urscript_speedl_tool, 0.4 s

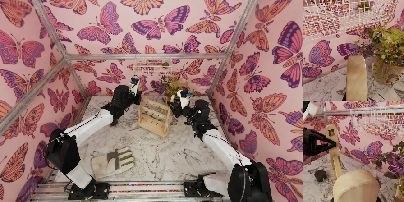R 109 530 499, -68 7 73, 73 7 68, 34. L -76 536 589, 44 26 86, 89 2 -46, 12. Camera 851, 0 72 69, 100 0 0

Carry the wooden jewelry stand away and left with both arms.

speedl(in_tool([0.027, -0.001, -0.002, 0.00, 0.00, 0.00]), a=5) # right
rq_move(184) # right
speedl(in_tool([0.028, 0.000, -0.006, 0.00, 0.01, -0.01]), a=5) # left
rq_move(255) # left
